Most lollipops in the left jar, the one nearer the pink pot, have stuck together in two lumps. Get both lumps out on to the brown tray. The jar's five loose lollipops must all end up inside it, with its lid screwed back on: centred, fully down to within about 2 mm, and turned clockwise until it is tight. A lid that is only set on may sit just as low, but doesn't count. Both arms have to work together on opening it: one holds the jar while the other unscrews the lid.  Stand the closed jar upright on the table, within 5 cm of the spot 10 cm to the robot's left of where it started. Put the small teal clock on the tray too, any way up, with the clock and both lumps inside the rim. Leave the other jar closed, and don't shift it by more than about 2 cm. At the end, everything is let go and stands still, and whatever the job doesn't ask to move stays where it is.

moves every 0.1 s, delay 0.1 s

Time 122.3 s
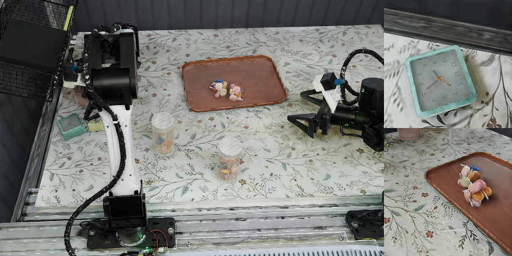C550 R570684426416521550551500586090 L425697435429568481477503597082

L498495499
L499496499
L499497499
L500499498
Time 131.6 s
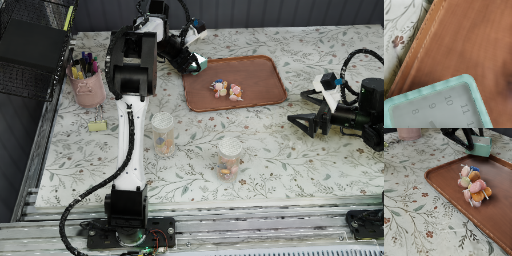C550 R570684426416521550551500586090 L505701483559574533548501412067

L515521506505507494490
L514521506505506494490
L514523506504505494490
L514520506504505494490
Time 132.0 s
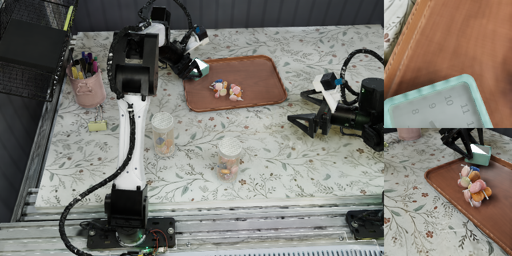C550 R570684426416521550551500586090 L506706482561573532545502411067

L513516506504505494490
L514510505504505494490
L513507505503505494490
L513507504503505494490
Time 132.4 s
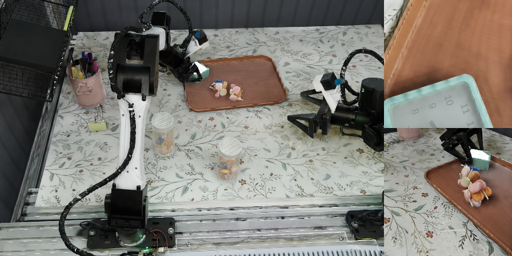C550 R570684426416521550551500586090 L506709483561573532545502410067

L513507504503505494490
L513507504503505494490
L513507504502505494490
L512506503502504495490
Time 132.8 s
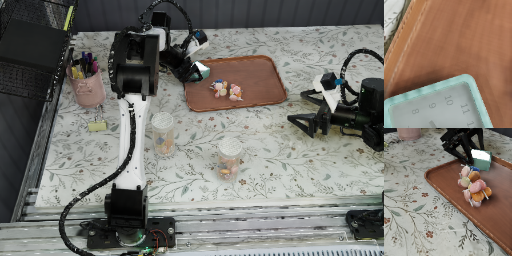C550 R570684426416521550551500586090 L506709483562571532543503410067

L508505501501503497490
L505504499
L503504498
L502504498
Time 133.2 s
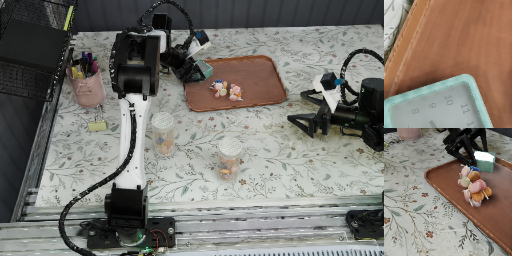C550 R570684426416521550551500586090 L509709484566568532541504409067

L501504498
L501504498
L500504498
L500504498
L500504498
L499503498
L499503498
L499503498
L499503499
L499503499
L499503499
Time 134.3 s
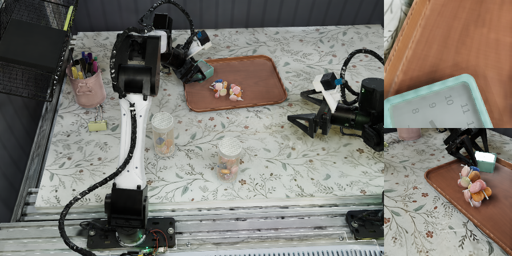C550 R570684426416521550551500586090 L509709485566568532540504409067

L499503499
L499503499
L499503499
L500502499499500500517
L500501500500500500517
L500500500500500500515
L500489505504500500500
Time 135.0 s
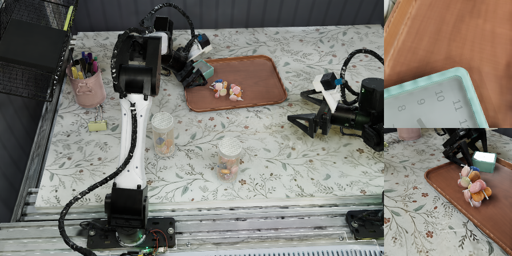C550 R570684426416521550551500586090 L510712483566569530540501408082

L499481505503499500500
L499474505503499500500
L496463504503499500500
L492453504505499499500
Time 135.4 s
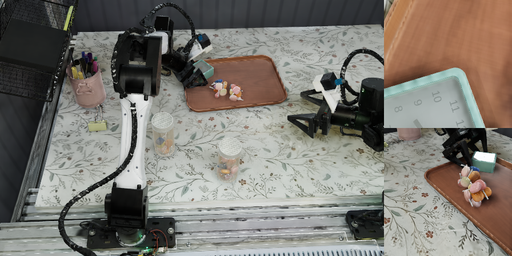C550 R570684426416521550551500586090 L510712482566570528540499408082

L488436504506499499500
L484420505509499499500
L483406506511500499500
L480398506513500498500
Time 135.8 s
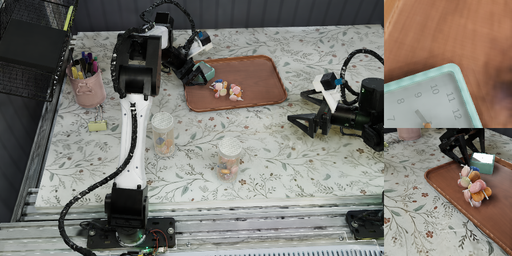C550 R570684426416521550551500586090 L509707480565572523540493408082

L481409505513500498500
L485425501511500498500
L490444499509500497500
L494454501509501497500
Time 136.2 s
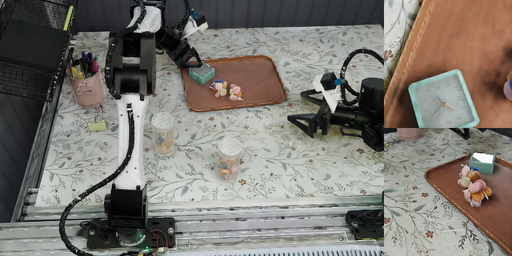C550 R570684426416521550551500586090 L505692480565572525540495409082

L494456504511500497500
L495454507513500497500
L495455509513500497500
L495455509513500497500
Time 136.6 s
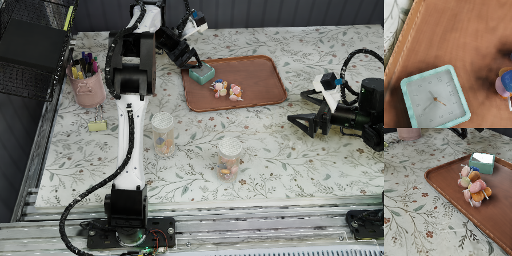C550 R570684426416521550551500586090 L505692479564573523540494409082

L495456508513500497500
L497462507511500497500
L500475505508501498500
L502491503504501499500
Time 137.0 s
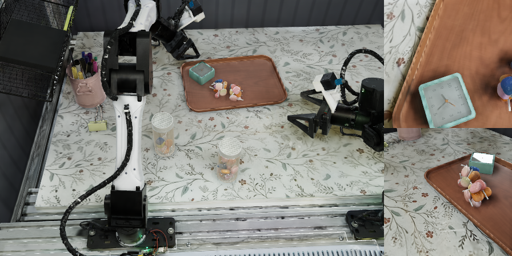C550 R570684426416521550551500586090 L503681481566569530540501409082

L502503501
L501508499
L501508499
L501508498
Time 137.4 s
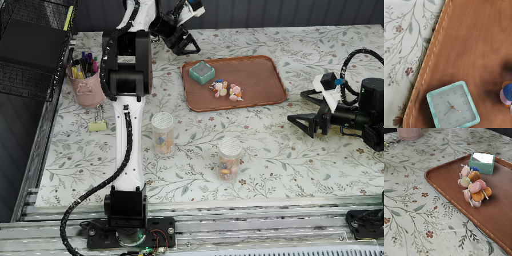C550 R570684426416521550551500586090 L503679482567567532540505408082

L501508498
L500508498
L500506499
L500505499
L500505499
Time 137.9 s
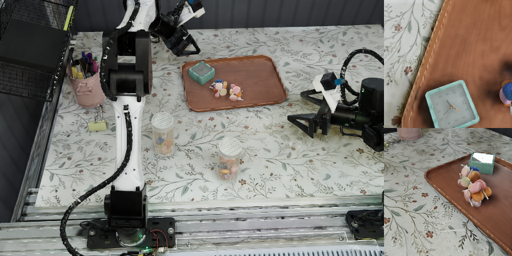C550 R570684426416521550551500586090 L503679482567567532540504408082

L500505499
L499503500
L499502501
L500502501
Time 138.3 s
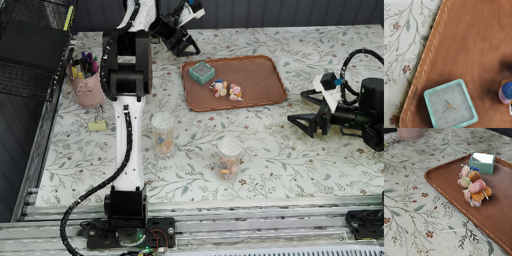C550 R570684426416521550551500586090 L503680481567567532540503408082

hold
hold
L499502501
L499502501
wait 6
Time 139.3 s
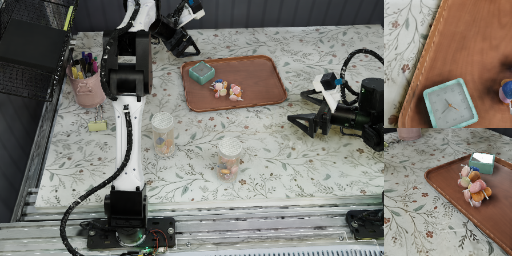C550 R570684426416521550551500586090 L503681481567568531540503408082

hold
hold
hold
hold
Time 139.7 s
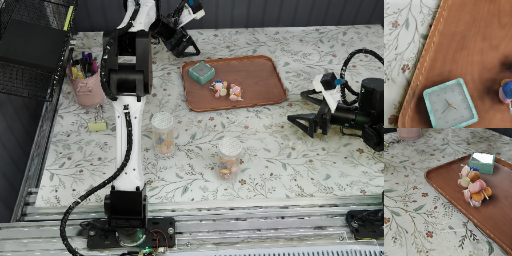C550 R570684426416521550551500586090 L503681481567568531540503408082

done
